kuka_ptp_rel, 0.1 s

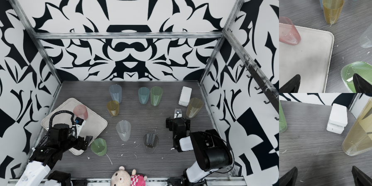R joints 9 93 19 45 21 -2, 364 -311 66, 86 -23 -46, -15 -97 20, 90. L joints -12 39 30 -35 8 9, 228 236 144, 64 -27 -72, -40 -92 -1, 89. Camera -110 -50 919, 63 -2 -78, -1 -100 1

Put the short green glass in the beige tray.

L: PTP_REL {A1 -5.83, A2 -4.64, A3 -1.34, A4 -2.27, A5 -2.67, A6 -2.91}
L: GRIP(90.0)
